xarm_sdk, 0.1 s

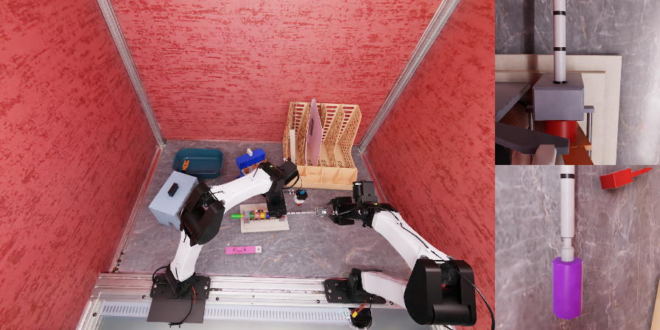R 276 -259 95, 46 28 -84, 87 7 50, 38. L 262 -40 117, 1 -24 -97, -99 -10 2, 56. Camera -135 86 872, 63 0 -77, 2 -100 2
right.set_servo_cartesian([275.6, -258.9, 95.2, 149.5, -12.2, 101.4])
right.set_gripper_position(361)
left.set_servo_cartesian([261.9, -40.4, 116.7, 179.0, -13.9, -83.8])
left.set_gripper_position(535)

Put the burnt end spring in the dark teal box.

right.set_servo_cartesian([268.2, -256.2, 92.5, 150.9, -13.1, 102.0])
left.set_gripper_position(539)
